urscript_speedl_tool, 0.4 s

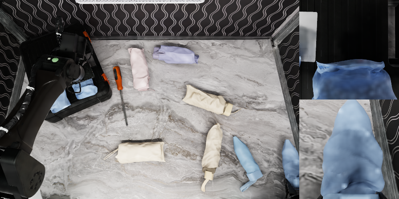R 496 713 -64, 15 61 78, 97 -23 0, 52. L -265 642 315, -23 89 38, 90 5 43, 55. Camera 754, 0 95 32, 100 0 0

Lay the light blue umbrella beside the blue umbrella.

speedl(in_tool([-0.019, -0.003, 0.014, 0.00, 0.00, 0.00]), a=5) # right
rq_move(225) # right
speedl(in_tool([-0.001, 0.000, 0.008, 0.00, -0.01, 0.00]), a=5) # left
rq_move(214) # left
